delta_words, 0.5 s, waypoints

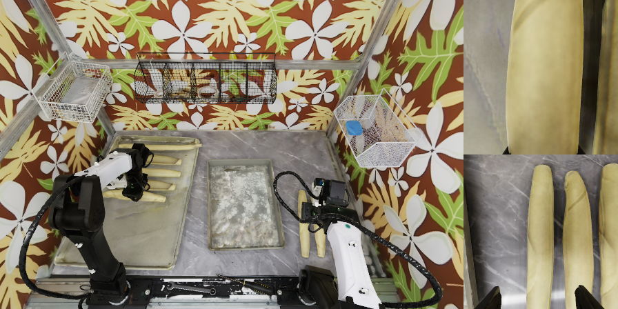R 283 761 348, 4 89 46, 99 1 -11, 54. L -381 824 452, -23 97 -3, 5 4 100, 41. Camera 881, 0 78 63, 100 0 0

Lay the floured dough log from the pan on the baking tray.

R right 0 close 1 L right 1 down 40 away 5 tipaway 0 open 13
